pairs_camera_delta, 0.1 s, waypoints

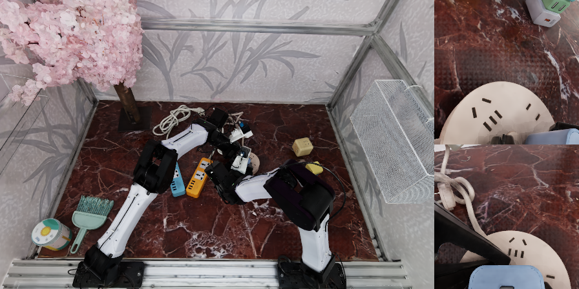R 103 72 927, 39 -44 80, 90 35 -25, 42. L 108 48 958, 81 50 32, 9 43 -90, 0. Camera 854, 2 -57 -82

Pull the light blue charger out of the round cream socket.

R: position x=+3 y=-25 z=-27 rotation rx=+5.9 ry=+0.5 rz=+3.2 grip=-14 | L: position x=-9 y=+17 z=+23 rotation rx=-1.4 ry=-4.3 rz=+1.3
